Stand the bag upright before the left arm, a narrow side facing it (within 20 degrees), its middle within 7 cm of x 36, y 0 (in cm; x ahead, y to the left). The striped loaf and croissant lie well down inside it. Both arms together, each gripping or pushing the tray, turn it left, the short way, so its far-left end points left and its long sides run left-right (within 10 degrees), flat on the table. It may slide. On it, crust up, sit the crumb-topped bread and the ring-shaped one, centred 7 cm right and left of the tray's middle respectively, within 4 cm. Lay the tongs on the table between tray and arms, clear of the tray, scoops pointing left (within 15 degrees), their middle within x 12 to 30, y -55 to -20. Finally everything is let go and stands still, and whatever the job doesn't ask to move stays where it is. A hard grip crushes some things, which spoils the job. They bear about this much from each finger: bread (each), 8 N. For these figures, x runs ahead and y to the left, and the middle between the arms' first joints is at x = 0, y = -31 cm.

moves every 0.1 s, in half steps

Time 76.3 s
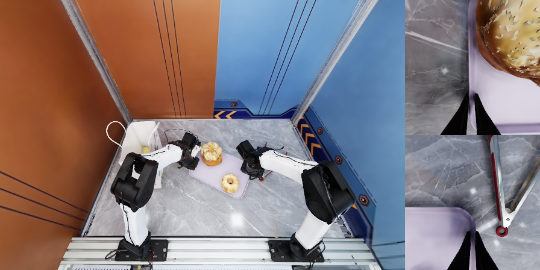C550 R560693349520595526589494454009 L482694359520595524589493454009

R488478603513450509492 L483462501518450510492
R485476602513450509492 L484462499517450512492
R484476600511450510492 L489464501517450512492
R482474599511452510492 L491464500517452512492
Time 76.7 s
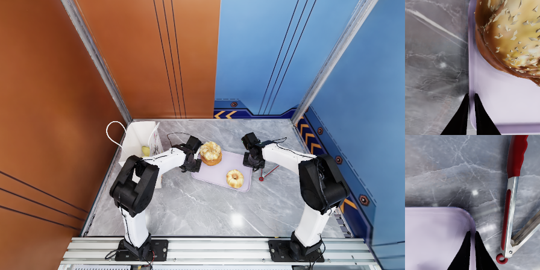C550 R563693361514595528596494473009 L484694355514595527596494473009

R478474596514454511492 L492466497517452512492
R474474591514456511492 L490466498517454512492
R474474587515460513492 L491468500517458512492
R471474586515462513492 L492470502517462512492
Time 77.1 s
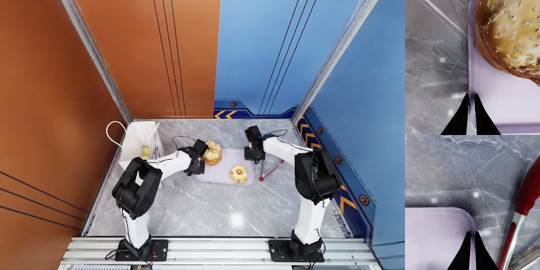C550 R564693370509595529599495488009 L487694352509595528599494488009

R471476581517468512492 L495472504517468512492
R472476577517474512492 L500476509517476512492
R475482560517482512492 L496482515517484512492
R477486546517490512492 L493488519516490510492
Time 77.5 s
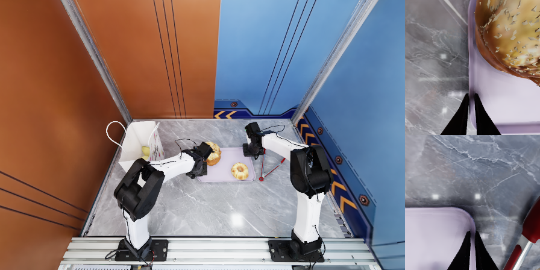C550 R562695378503595530600497501009 L488694349503595530600496501009

R478490534516494510492 L492494521514496511492
R479494532516496510492 L490500522513498509492
R482496528515496509492 L490504520513498509492
R485498525512496508492 L488506517511498510492
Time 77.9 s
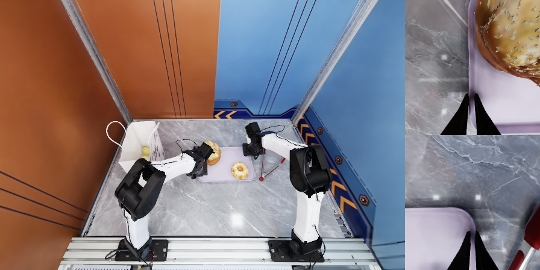C550 R562696379502595531600497501009 L488695350502595532600497502009

R485496520512496508522 L489502514509500509522
R487494519510498508522 L488500512507500510522
R488496512508498507517 L485500505503500512517
R489494509505498506500 L480500496499500512500
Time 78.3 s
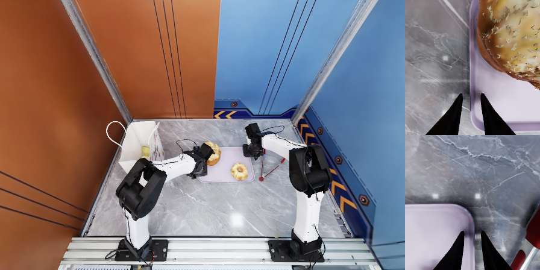C550 R562697378503596529600497502030 L488695351500594533600499503029

R485472511506496508500 L488482492496510511500
R484450512508494507500 L495464489493518510500
R476426505508488507500 L504442500493540503500
R464404508513482509500 L516420515495558494500
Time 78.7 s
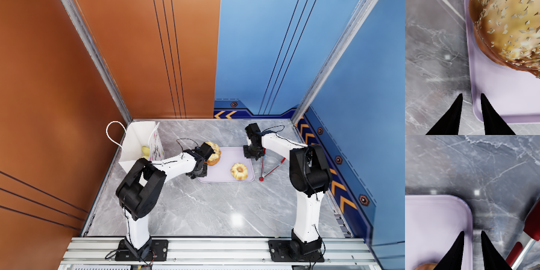C550 R563697375504597524600495502030 L487695349499596529600502496029

R455400503517476512540 L508422536497570488536
R447402494517472514540 L495432551497574484536
R440410484516470515540 L487444552500568485518
R440424475513468514527 L491458544500562487500
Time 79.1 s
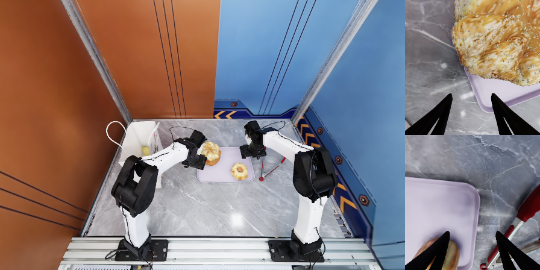C550 R560688370503598521599494513085 L487685358516595525593494464065

R440436466509468514517 L505478520499562489500
R442440461507468515500 L511488506498562490500
R445444462507468515500 L509486511502564486500
R449444462507468515500 L505478524507564481500
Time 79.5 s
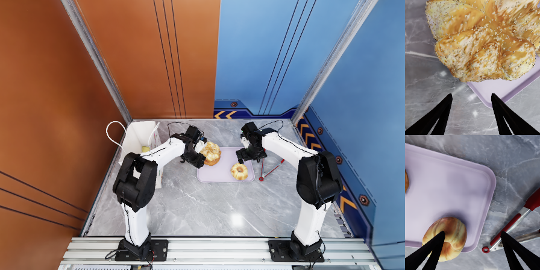C550 R556684362501599517597494525094 L488685359526595518581489442065

R442442456505466515500 L495476537511556482500
R436438448506464517500 L493476536513552481500
R432438452508466518500 L505476524515554480500
R435438459508468518500 L516474515517558479500
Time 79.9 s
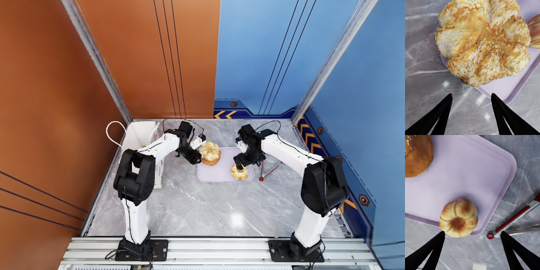C550 R550679351500599512591496541094 L486684365539591514562486422065

R449450484511478519500 L516472521525564473500
R462460500513486518500 L512468530531570468500
R468466512515492519500 L499472540535566466500
R470466516515494519500 L491474548537560465500
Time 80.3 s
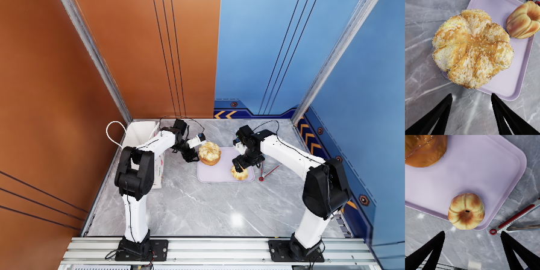C550 R548678348499600510589496545094 L486683369553584510535489407065

R470466516515494519500 L495476542531548472500
R468466517515494519500 L500476533527538477500
R473468517515496517500 L507474519518526483500
R477478517513496514500 L509474509512516488500
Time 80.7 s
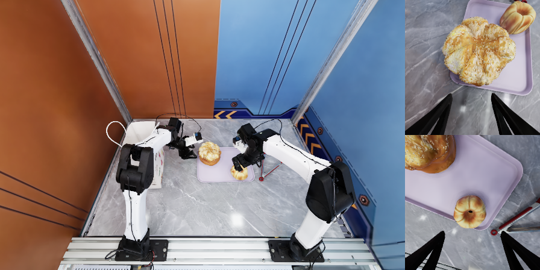C550 R546674349493599514588500547094 L485683374562578510520497402065

R484492512508498507500 L507476506507510490500
R491502509 L505478506505506491500
R495504504 L504480505503506492500
R501504502 L503482505503504492500
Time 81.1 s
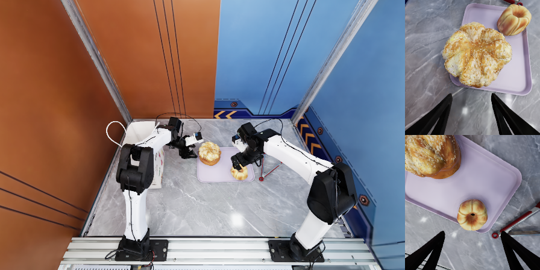C550 R544673350490598516588501548094 L485682374563577510517498401065

R503504501 L502484504502502495500
R502506499 L498492501
R502506499 L498496501
R502506499
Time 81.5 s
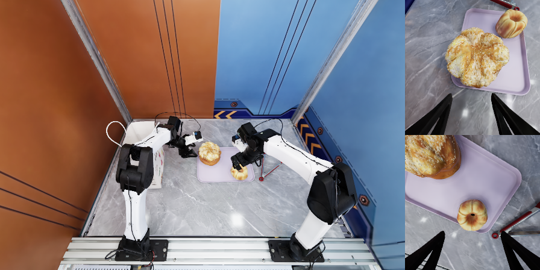C550 R544673350490598517588501548094 L485680374565575509516498401065

R502504499
R502504499
R502504499
R502504499
R500504500
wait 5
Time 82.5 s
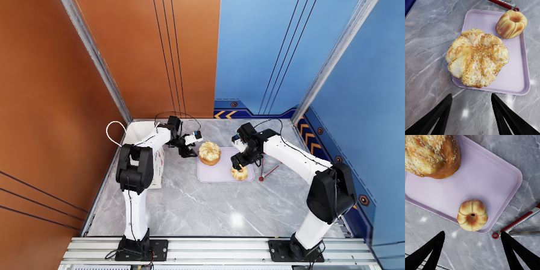C550 R544673350490598516588501548094 L485680374565575510516498401065

hold
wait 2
R494514511506502504500 L502504504502500499500
R490528520512504508500 L503508505504500500500
R491558509509504505500 L505516506
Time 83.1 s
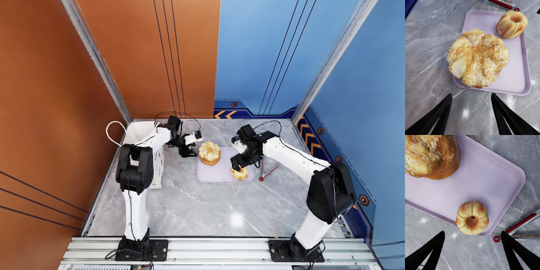C550 R544678350490598517588501547094 L486680375565575511516500401065

R494574501506502504500 L508526503
R496572500503502503500 L509540496
R495566504503502501500 L510552489498498501500
R493550514 L511552486
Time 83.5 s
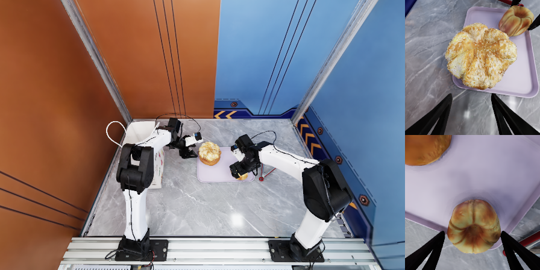C550 R544690347491598515589501546094 L486684375566575511517500401065

R492540517505500502500 L510546489496498502500
R495530513505500502495 L515534493
R497524508503500501495 L515528495
R498514505503500501495 L516526492
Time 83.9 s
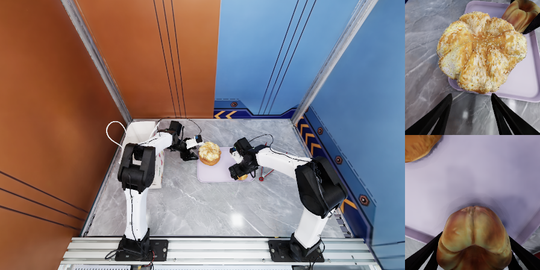C550 R544696348490598516589501546090 L487688375566574511518500402065

R498506505502500499495 L516526492
R500500504502500499495 L516526491
R499500503502500499495 L516524491
R499498503502500499495 L511520491
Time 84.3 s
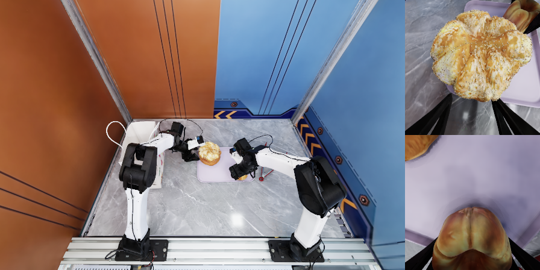C550 R544697348490598516589501546084 L489689375566574511517500402065

R499498503502500499495 L507518492
R501498502500500500495 L503518492
R501498502500500500495 L503518492
R501498502500500500495 L503514492
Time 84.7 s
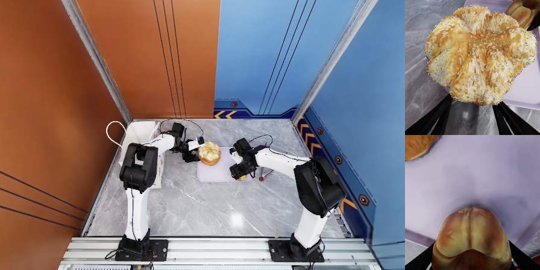C550 R543697348491598516589501546078 L489690374566575511518499402065

L503508497
R500498504
R500498504
R500498504
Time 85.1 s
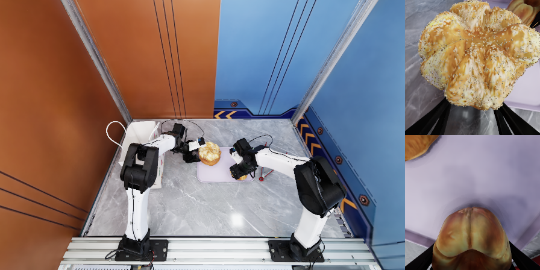C550 R543697349491598516589501546076 L490692374565575511518499402065

R500498504
R500498504
R500498504
R500498504
R499498503
R499496503
R499498503
R499498503
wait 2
R505486491497500499500
R509472481492502497500 L498500501498498501500
R507446477494504496500 L507500501
R504422476497506497500 L516500501
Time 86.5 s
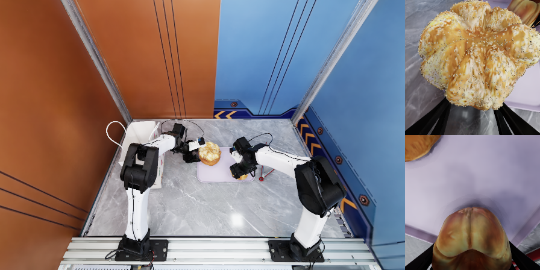C550 R544695348492599514589501546076 L490692374565575511518499402065

R499410454 L530500499498502501500
R495402432 L543498498
R489410408503502501500 L558492497500508500500
R488422398500500500500 L567484498502510499500
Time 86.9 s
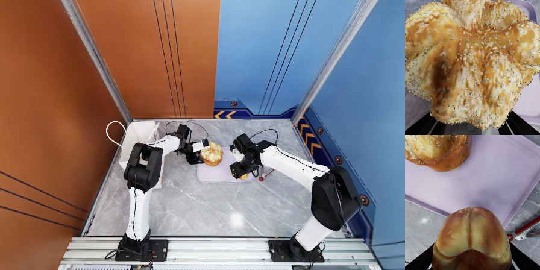C550 R540680341490598517589501546076 L496693372564576507516496401065

R495446408499500498500 L573482497504512498500
R502466422497500497500 L573482491502512499500
R511486448497504497500 L571484491502512499500
R515498466496504495500 L569484492502512499500
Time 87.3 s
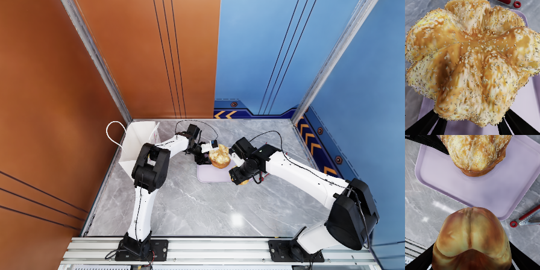C550 R538673333489598518588501548076 L506692370565576503509497400065

R516500477497504497500 L569484492502512499500
R513500481 L570484490500512500500
R511500482 L570484490500512500500
R511500482 L571484487500512500500
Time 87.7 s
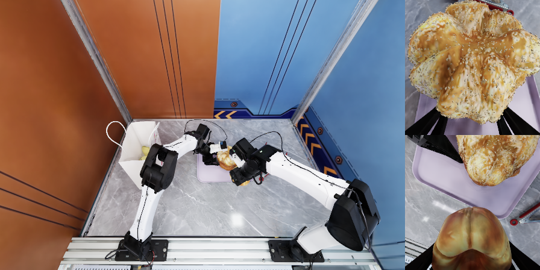C550 R539674331490598517588501547076 L518692367565576498501497400065

R510498484 L569484488502512499500
R505496491 L570484490502512499500
R503496497 L559484490502512499500
L551484492504512498500
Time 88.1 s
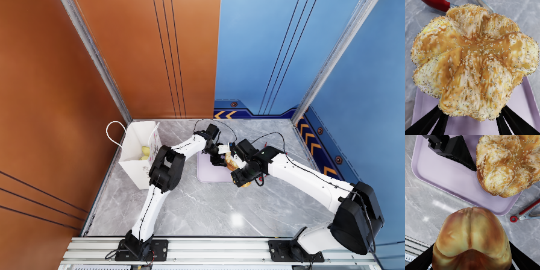C550 R540673330490598517589501546076 L529691365565576494494497400065

L513476500504504498500
L484466514505500497500
L448446522507486497500
L422424527509474496500
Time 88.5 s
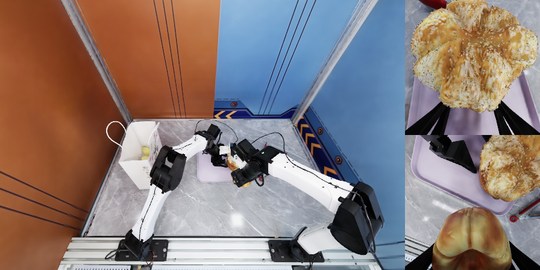C550 R540673330490598517589501546076 L526692364564577493495495400065

L407406512509460496500
L415386506515450493500
L429386493516448492529
L438398489517446494529
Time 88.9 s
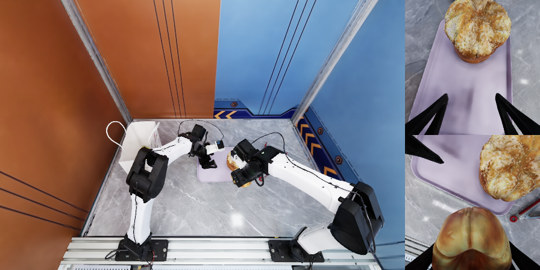C550 R540673330490598517589501546076 L510683360562578506518494402086

L437414487514444496515
L431424483512442497500
L423426476512440497500
L414426471513440499500
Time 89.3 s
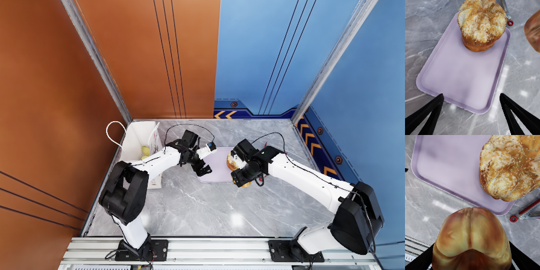C550 R540673330490598517589501546076 L499676351557580522543494410094

L403428457511440499500
L394432443509442500500
L391436431511444499500
L390440423513448499500
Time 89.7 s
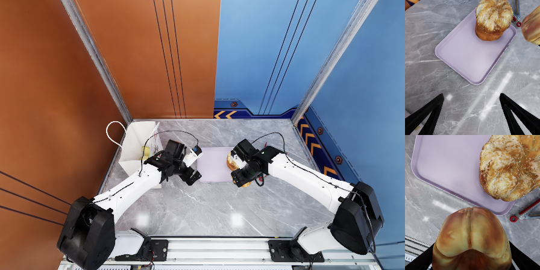C550 R540673330490598517589501546076 L483669339548579538565497424094

L411448440512460497500
L430454458512468497500
L459470484508480498500
L477484493506488499500
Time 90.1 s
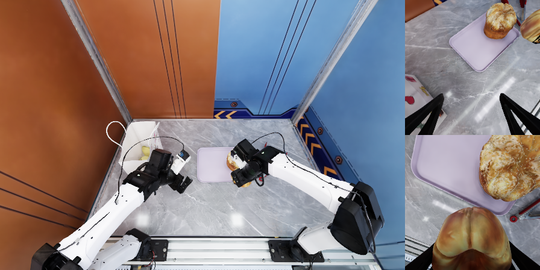C550 R540673330490598517589501546076 L474663331544577547575498433094

L487488501504492500500
L491486504507494501500
L493482508509494500500
L493482508509494500500
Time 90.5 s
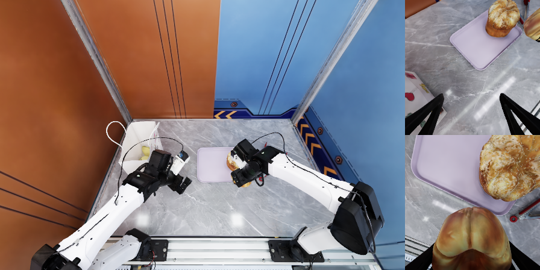C550 R540673330490598517589501546076 L473664331542578547576498435094

L496482506508496498500
L498486505506498499500
L500490504
L502494504
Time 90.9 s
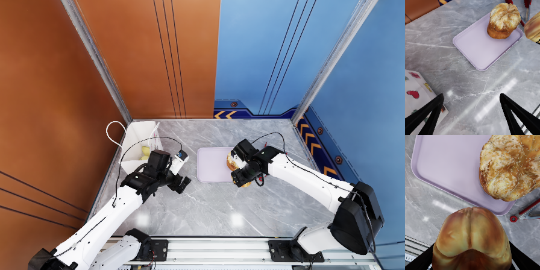C550 R540673330490598517589501546076 L472662331541577549577500436094

L502494504
L502494504
L502494504
L502494504
L503494503
L503496503
L502496504
L501496502
hold
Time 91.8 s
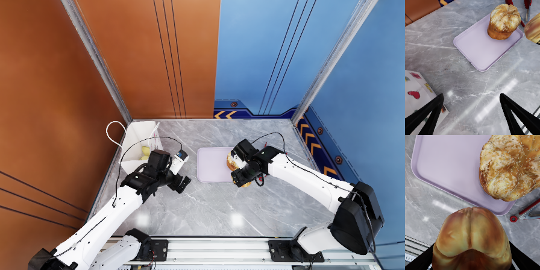C550 R540673330490598517589501546076 L472662331541576550577500436094

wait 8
R497488499496502495500
R496476500490502492500
R463448535496502495500
R431428569503500501500
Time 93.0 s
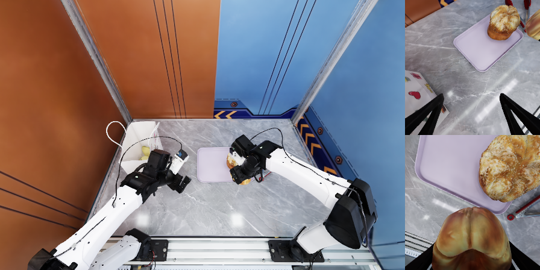C550 R537668333492598515589501546076 L472662331541576550577500436094

R426446574
R441474558
R457506540494502496500
R458520537493502494500
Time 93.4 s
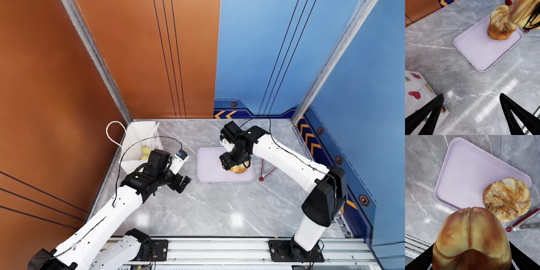C550 R527663344490598517589501546076 L472662331541576550577500436094

R450520545
R446518549
R444522555503502501500
R444528555503502503500
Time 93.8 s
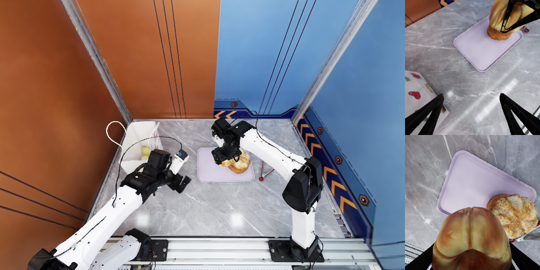C550 R519666352490598517589501546076 L472662331541576550577500436094

R439558559
R432582567
R434600561503500503500
R440602556
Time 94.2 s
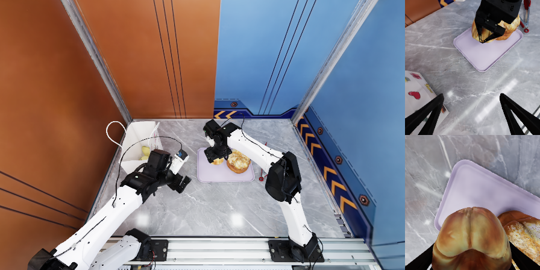C550 R511679360490598516589501546076 L472662331541576550577500436094

R458588537
R469574528506500504500
R479558516505500502500
R484558509
